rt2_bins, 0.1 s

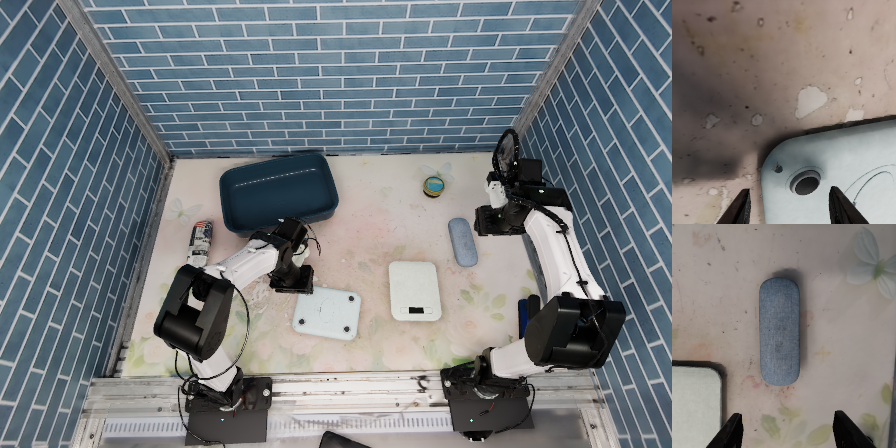R 340 -347 183, 34 0 -94, 0 -100 0, 51. L 251 132 32, -7 -26 -96, -20 -94 27, 44. Camera -112 43 980, 51 -1 -86, -4 -100 -1

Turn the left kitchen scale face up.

0 128 128 128 128 128 128 112 128 127 126 128 128 128 136
